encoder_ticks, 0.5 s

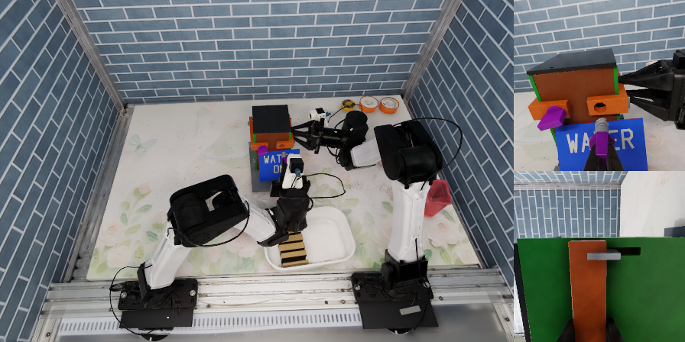R joints 9 125 61 66 -68 91, 439 -81 147, 23 97 0, 0 0 -100, 23. L joints -68 123 56 68 -71 8, 314 -47 151, 100 4 0, 4 -99 -11, 8. Camera -179 35 836, 57 0 -82, -3 -100 -2
2151,3474,2737,2793,1270,3081,23,1279,3442,2689,2822,1240,2140,8

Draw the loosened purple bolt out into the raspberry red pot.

2151,3474,2737,2793,1267,3083,0,1279,3446,2688,2817,1244,2134,1
